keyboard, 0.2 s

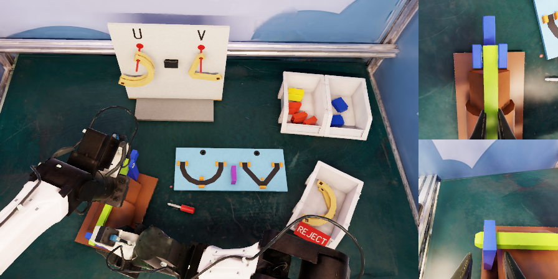R -201 782 163, -89 37 26, 27 -3 96, 34. L -193 762 286, 10 94 32, 96 0 -28, 13. Camera 859, 3 88 48, 100 -3 0

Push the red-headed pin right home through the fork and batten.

R> d12 r6 s1 L> d1 x13
